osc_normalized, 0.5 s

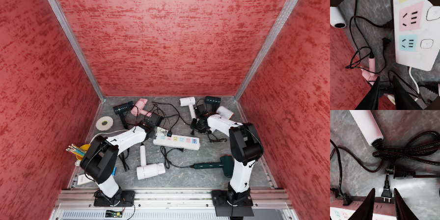R 408 -162 42, 30 14 -94, -35 -90 -24, 39. L 374 110 98, 58 -6 -81, -78 25 -57, 29. Camera -90 44 877, 62 0 -78, 0 -100 0

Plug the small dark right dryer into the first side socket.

[-0.001, -0.002, -0.042, 0.007, -0.005, -0.001, 0.19, 0.191, -0.132, -0.054, 0.004, 0.317, -0.287, 0.38]
